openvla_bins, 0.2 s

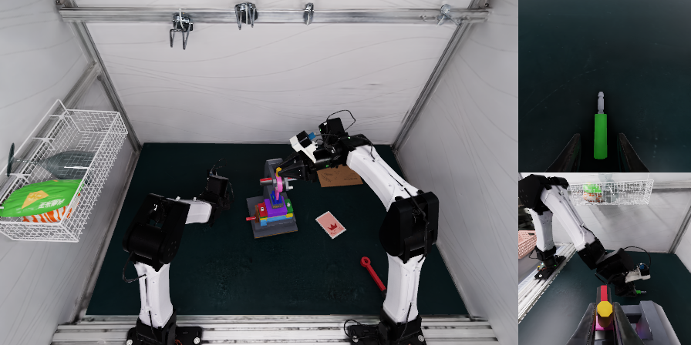R 64 -6 782, -96 26 2, -19 -74 64, 16. L -163 96 1034, -10 -9 99, 99 -10 9, 39. Camera 877, 1 -64 -77

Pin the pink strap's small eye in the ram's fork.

128 128 128 128 128 128 41 128 128 128 128 128 128 0
